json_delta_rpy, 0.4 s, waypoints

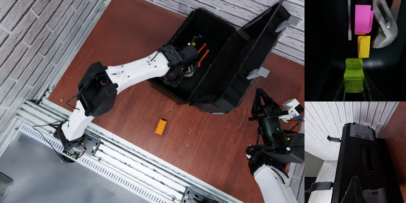R 434 -245 228, 83 56 -2, -2 0 -100, 0. L 420 56 38, 16 0 -99, -15 -99 -3, 31. Camera 143 3 754, 20 10 -97, 44 -90 -1

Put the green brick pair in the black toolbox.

{"right": {"position": {"x": -0.1, "y": 0.0, "z": 0.1}, "rotation": {"roll": 0.0, "pitch": 0.1, "yaw": 0.2}}, "left": {"position": {"x": 5.4, "y": -1.8, "z": -18.0}, "rotation": {"roll": -1.2, "pitch": -0.1, "yaw": 0.5}, "grip": 0.00}}
